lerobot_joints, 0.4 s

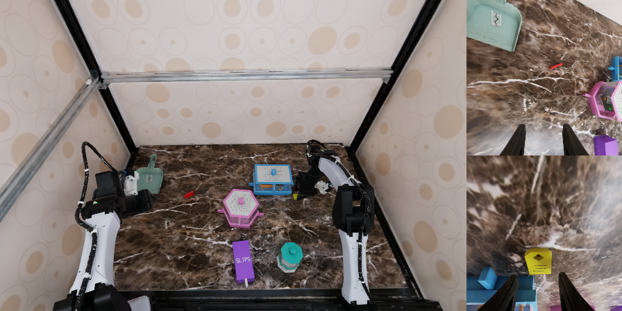R joints 4 139 120 -71 -15 92, 470 -231 28, -1 27 -96, -100 -3 0, 43. L joints 19 72 63 -48 23 -4, 320 343 198, 60 -21 -77, 14 -92 36, 36. Camera -109 38 907, 67 2 -74, 2 -100 -1
{"right_j1.pos": 3.7, "right_j2.pos": 139.0, "right_j3.pos": 120.3, "right_j4.pos": -70.7, "right_j5.pos": -15.2, "right_j6.pos": 91.8, "right_grip.pos": 46, "left_j1.pos": 19.1, "left_j2.pos": 72.1, "left_j3.pos": 63.3, "left_j4.pos": -47.9, "left_j5.pos": 23.2, "left_j6.pos": -3.6, "left_grip.pos": 38}

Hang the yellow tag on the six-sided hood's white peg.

{"right_j1.pos": 4.3, "right_j2.pos": 139.3, "right_j3.pos": 118.1, "right_j4.pos": -68.1, "right_j5.pos": -14.7, "right_j6.pos": 91.9, "right_grip.pos": 47, "left_j1.pos": 19.1, "left_j2.pos": 72.1, "left_j3.pos": 63.3, "left_j4.pos": -47.9, "left_j5.pos": 23.2, "left_j6.pos": -3.6, "left_grip.pos": 39}
